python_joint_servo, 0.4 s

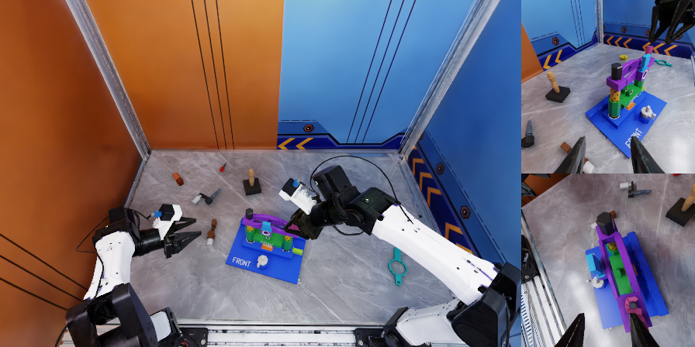R joints 39 81 75 -47 -21 -8, 244 -28 229, 22 63 -75, 84 -52 -19, 38. L joints 27 71 46 -59 75 83, 245 244 205, 45 -86 -25, -88 -47 0, 44. Camera -135 49 872, 66 1 -75, 1 -100 -1
right.servo_j([0.684, 1.413, 1.307, -0.822, -0.375, -0.140])
right.gripper.move(0.038)
left.servo_j([0.465, 1.246, 0.811, -1.025, 1.317, 1.443])
left.gripper.move(0.044)

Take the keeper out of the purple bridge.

right.servo_j([0.613, 1.244, 1.031, -0.418, -0.595, -0.372])
